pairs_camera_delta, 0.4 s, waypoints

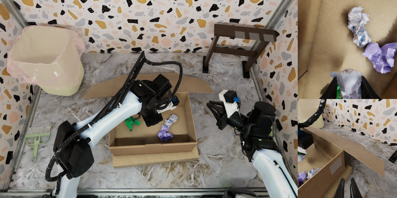R 236 22 740, -63 -48 61, 75 -57 32, 9. L 17 80 796, 17 41 90, 38 81 -44, 33. Camera 850, 0 -48 -87

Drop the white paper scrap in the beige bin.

R: position x=+50 y=-75 z=-25 rotation rx=+7.6 ry=+26.8 rz=-1.8 grip=+60 | L: position x=-26 y=-90 z=-116 rotation rx=+12.9 ry=+6.5 rz=-7.3 grip=-5
